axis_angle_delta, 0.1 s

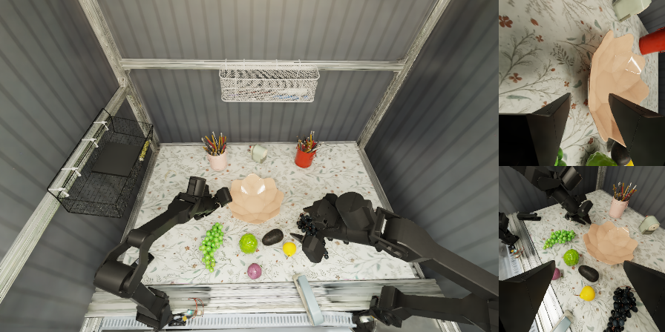R 192 -78 298, 43 65 -62, 84 -55 0, 86. L 378 180 88, 47 -50 -72, 11 -78 62, 46. Camera -68 75 882, 63 -1 -78, -2 -100 0

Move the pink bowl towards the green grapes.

right rotation: 0.16 -0.16 0.97 0.1
left position: 1.3 -1.3 -1.7; rotation: -0.56 0.03 0.82 0.3
